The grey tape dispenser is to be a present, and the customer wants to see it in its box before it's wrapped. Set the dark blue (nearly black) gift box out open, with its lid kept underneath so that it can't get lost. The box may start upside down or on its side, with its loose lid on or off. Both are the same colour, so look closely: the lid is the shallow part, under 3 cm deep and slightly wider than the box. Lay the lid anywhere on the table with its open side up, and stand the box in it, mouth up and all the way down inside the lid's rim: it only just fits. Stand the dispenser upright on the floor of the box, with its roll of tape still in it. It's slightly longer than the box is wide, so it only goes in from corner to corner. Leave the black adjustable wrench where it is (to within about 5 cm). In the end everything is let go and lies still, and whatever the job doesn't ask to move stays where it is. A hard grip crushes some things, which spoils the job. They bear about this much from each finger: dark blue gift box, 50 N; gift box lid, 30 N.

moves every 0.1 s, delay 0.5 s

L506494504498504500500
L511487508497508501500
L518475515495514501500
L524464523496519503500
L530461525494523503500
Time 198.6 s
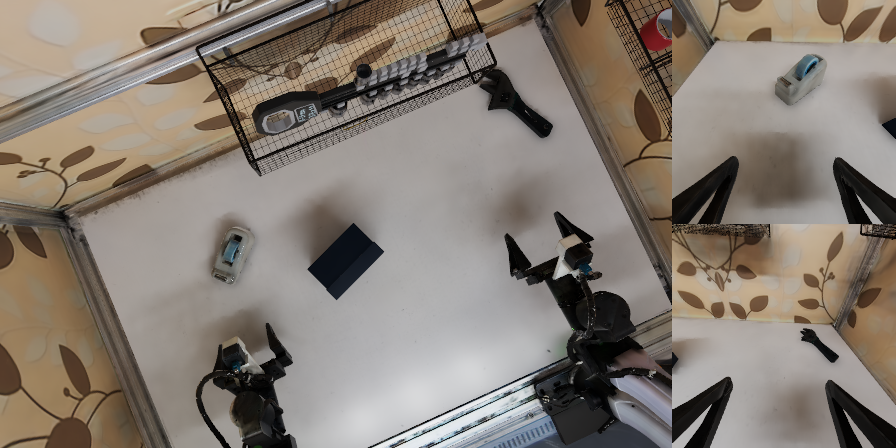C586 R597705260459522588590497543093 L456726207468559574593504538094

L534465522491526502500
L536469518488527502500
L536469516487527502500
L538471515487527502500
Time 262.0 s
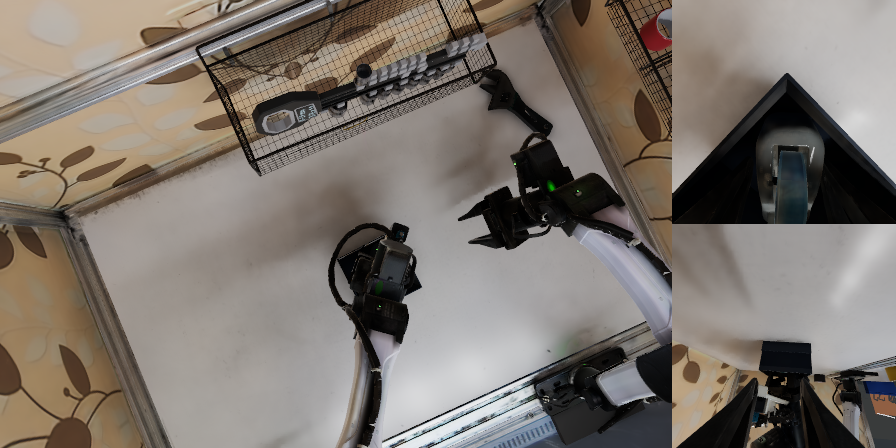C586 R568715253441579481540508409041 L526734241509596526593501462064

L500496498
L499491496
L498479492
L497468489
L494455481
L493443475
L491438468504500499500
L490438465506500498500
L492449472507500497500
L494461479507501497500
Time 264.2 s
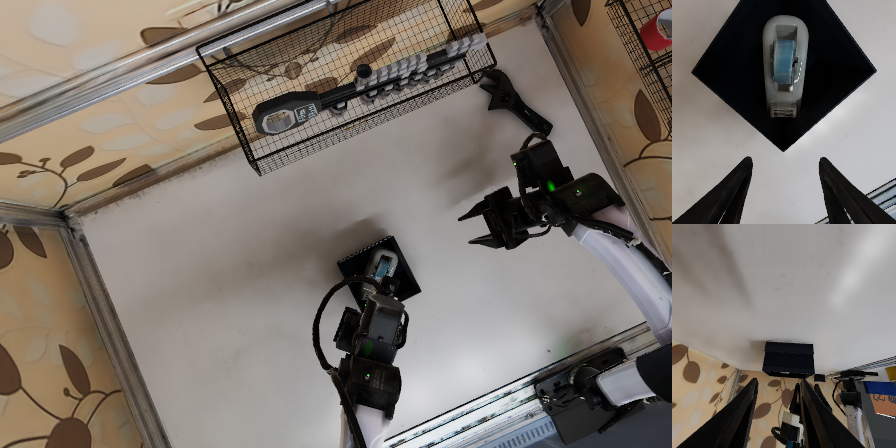C586 R568715253441579481540508409041 L518718215506599516592501462065

L504475513511500496500
L504478513510500496500
L504485512507500497500
L504492509504500498500
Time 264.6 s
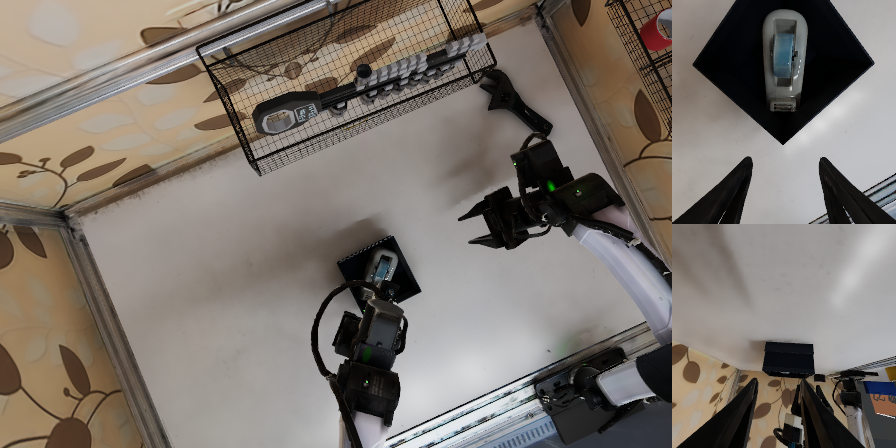C586 R568715253441579481540508409041 L518718214506598516592501462065

L503496507
L502496506
L501497505
L501499503
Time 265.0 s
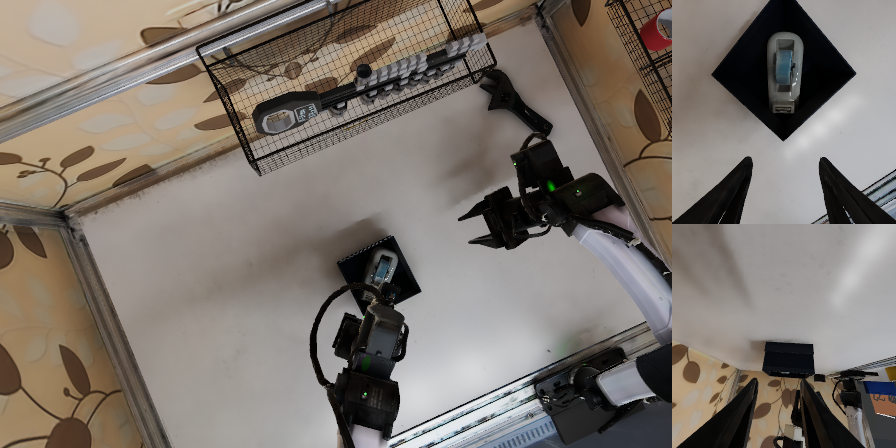C586 R568715253441579481540508409041 L518713215508597522592501462065

hold
L500503499
L499503499
L500503499
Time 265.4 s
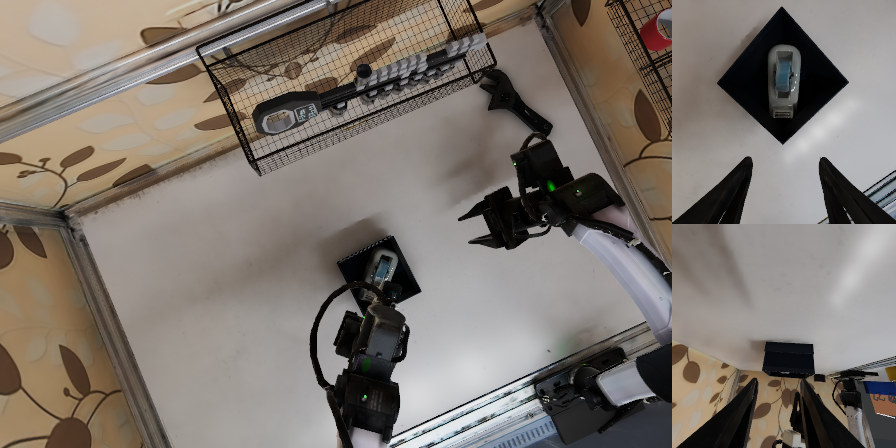C586 R568715253441579481540508409041 L519711216509596525592501462065

L500503499
L500503499
L499503499
L499503499
L500502499
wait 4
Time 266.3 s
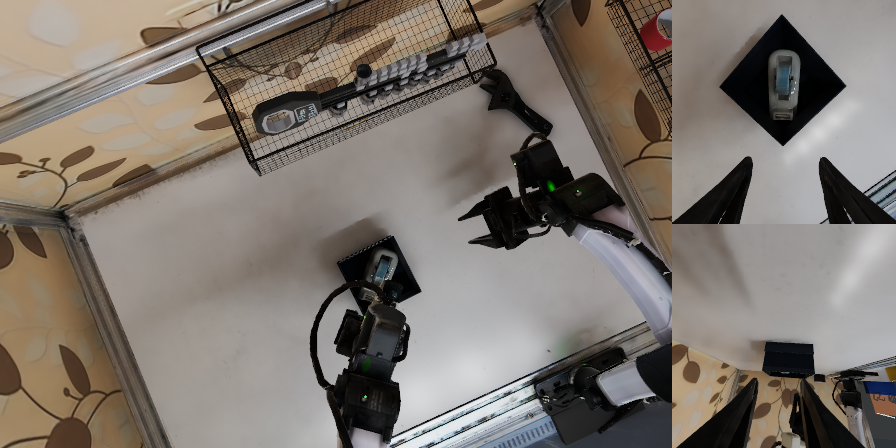C586 R568715253441579481540508409041 L519711217510596525592501462065

hold
hold
hold
hold
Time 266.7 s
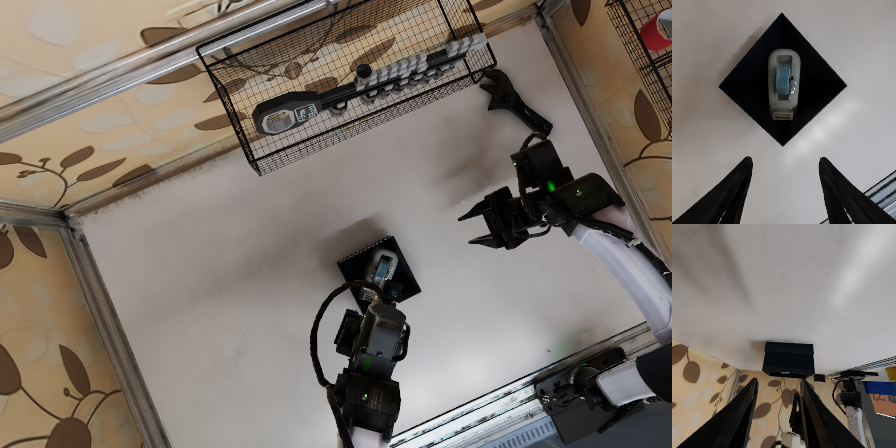C586 R568715253441579481540508409041 L519711217510596525592501462065

hold
hold
hold
hold
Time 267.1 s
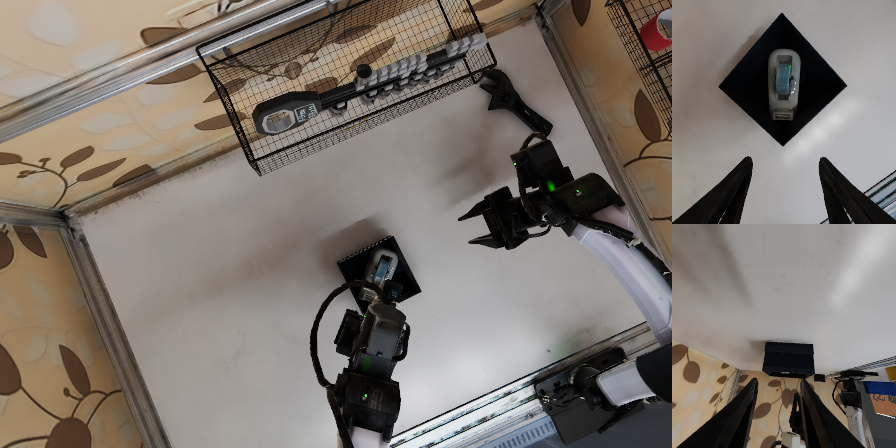C586 R568715253441579481540508409041 L519711217510596525592501462065

hold
hold
hold
hold
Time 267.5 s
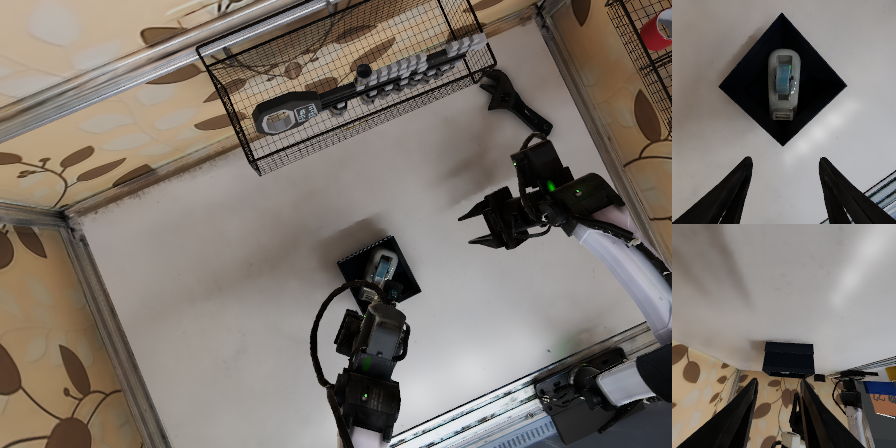C586 R568715253441579481540508409041 L519711217510596525592501462065

done
